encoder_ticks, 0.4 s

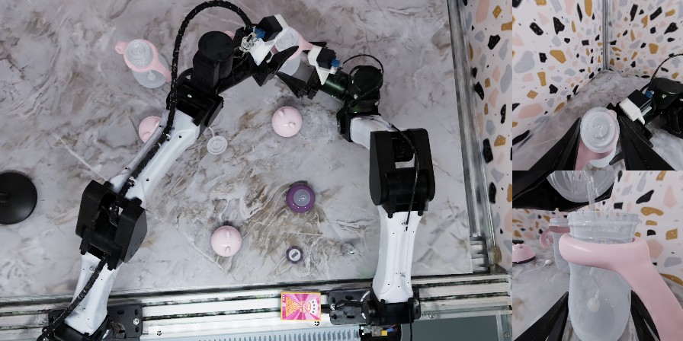R joints 1 151 83 68 -59 1, 557 -151 49, 51 86 0, 86 -51 1, 76. L joints -34 145 121 9 25 9, 555 -131 166, 51 -82 -25, -85 -52 -3, 47. Camera 221 -45 943, 10 -2 -99, -6 -100 1
2060,3768,2995,2823,1379,2057,76,1664,3701,3424,2148,2330,2150,47

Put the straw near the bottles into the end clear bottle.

2060,3768,2995,2823,1379,2057,71,1666,3712,3424,2157,2338,2156,43
